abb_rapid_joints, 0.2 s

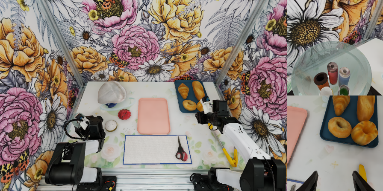R joints -2 72 47 -25 -8 -9, 339 -295 140, 66 11 -75, 17 -99 0, 59. L joints -1 81 17 42 -52 -19, 304 434 118, 57 78 -24, 81 -58 3, 79. Camera -131 53 886, 65 0 -76, 0 -100 -1
T_ROB_R: MoveAbsJ [-2.3,71.8,47.3,-24.8,-7.9,-8.8], vmax, fine, tool0;
T_ROB_R: g_MoveTo 58.9;
T_ROB_L: MoveAbsJ [-0.6,81.0,17.0,41.8,-52.3,-19.5], vmax, fine, tool0;
T_ROB_L: g_MoveTo 78.9;

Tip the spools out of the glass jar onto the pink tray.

T_ROB_R: g_MoveTo 59.6;
T_ROB_L: MoveAbsJ [-8.7,71.3,28.0,7.7,-55.1,-30.7], vmax, fine, tool0;
T_ROB_L: g_MoveTo 68.8;
